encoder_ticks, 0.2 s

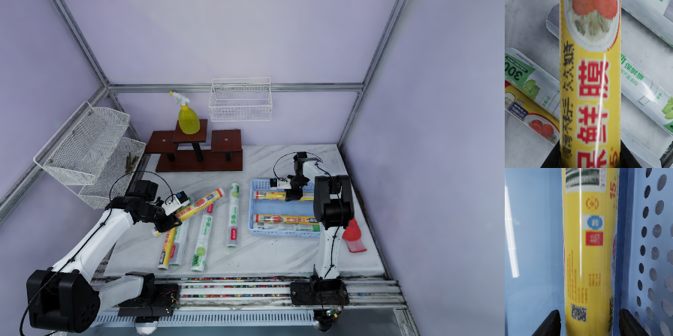R joints 3 119 86 -51 -17 -84, 403 -232 36, 6 30 -95, 100 -6 4, 47. L joints -5 68 50 -55 19 44, 238 226 129, 24 -35 -91, -80 -60 2, 38. Camera -119 -71 884, 63 0 -78, -1 -100 -1
2080,3406,3021,1466,1853,1092,47,1991,2822,2619,1426,2263,2550,38

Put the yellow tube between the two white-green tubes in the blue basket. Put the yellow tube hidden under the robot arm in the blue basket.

2076,3408,3060,1395,1814,1091,53,1915,2871,2652,1466,2242,2490,0
